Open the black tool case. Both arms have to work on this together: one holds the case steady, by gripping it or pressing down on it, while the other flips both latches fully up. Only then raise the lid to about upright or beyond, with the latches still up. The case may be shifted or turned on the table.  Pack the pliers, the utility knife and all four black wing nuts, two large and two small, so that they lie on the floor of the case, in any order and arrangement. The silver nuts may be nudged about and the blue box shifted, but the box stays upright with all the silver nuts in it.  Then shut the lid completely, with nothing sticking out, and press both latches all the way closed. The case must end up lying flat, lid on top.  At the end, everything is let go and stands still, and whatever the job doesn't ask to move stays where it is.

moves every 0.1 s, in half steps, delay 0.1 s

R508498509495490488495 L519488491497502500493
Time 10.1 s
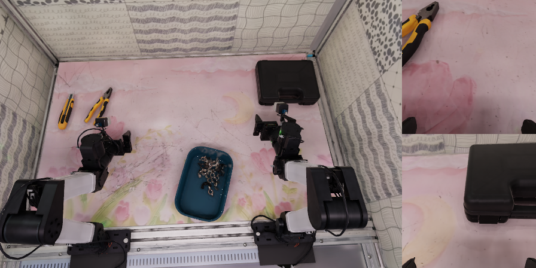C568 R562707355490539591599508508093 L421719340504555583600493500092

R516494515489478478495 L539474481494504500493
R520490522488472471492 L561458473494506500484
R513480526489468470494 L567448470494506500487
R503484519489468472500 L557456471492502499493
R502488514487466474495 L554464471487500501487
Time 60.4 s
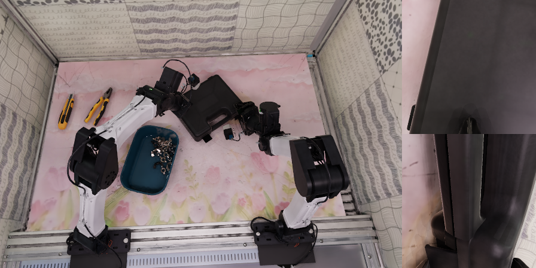C568 R534718364455557569469418547069 L485710366533586539572504431000

R512596417437502481500 L484576437468504515500
R512598417442504482500 L484576437468502515500
R511594418448504487505 L484576437468502515500
R511590421453504489500 L484574437468502515500
R507572430468502497500 L484576437468504515500
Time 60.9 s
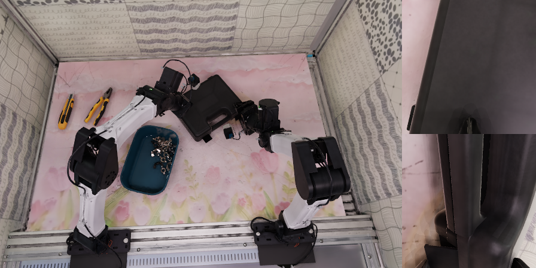C568 R534718364456560567467420550070 L485710366533586539572504431000

R507556438481500503500 L484574437468504515500
R505540445495498510514 L484576437468502515500
R504524456505496514500 L484574437468502515500
R495504470514494519500 L483576438468502515500
R494490484521494524496 L483576438468502515500
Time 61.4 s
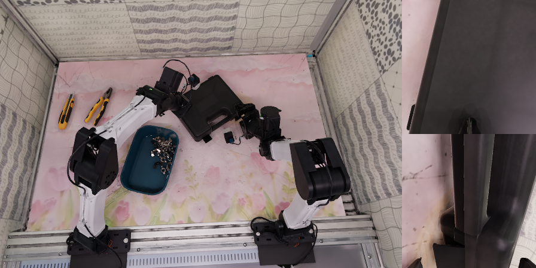C568 R535718360454551573471414541083 L485710366534586539572504430000

R492494491513494521500 L484574440468502515500
R490496495506494516500 L484574437468502515500
R489494496501496510500 L484576437468502515500
R490496495499496508500 L484576440468502515500
R492496494498496507500 L483574438468502515500
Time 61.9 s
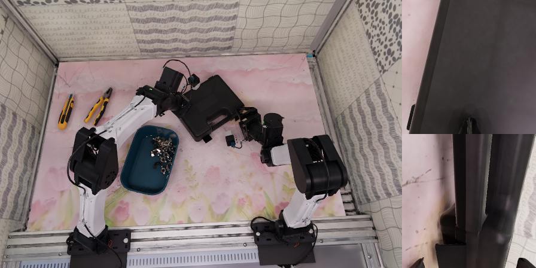C568 R535717360450543576476410535079 L485710366534586539572504430000

R492500494497496505500 L483574438468502515500
R493500495497498505500 L484576440468502515500
R497500497 L483576438468502515500
L483574438468502515500
L485576438468502515500
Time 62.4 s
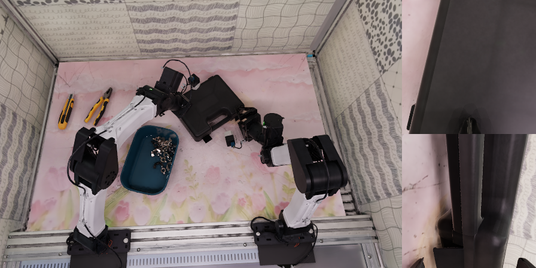C568 R534717359448542574478409536079 L485710366534586539572504430000

L483576438468502515500
L483574438468502515500
R499514501499500499500 L484576437468502515500
R500526503496498498500 L485574438468502515500
R494528511 L484574440468502515500
R489528515493500498500 L483576438468502515500
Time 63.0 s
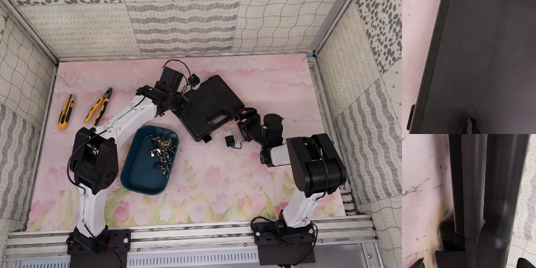C568 R533718360447541575479409535078 L485710366534586539572504430000

R486528520490500498500 L484576440468502515500
R489528521489502496500 L483576438468502515500
R492528512488502495500 L483574438468502515500
R496530504488504495500 L483576438468502515500
R500530497488504495495 L484576440468502515500
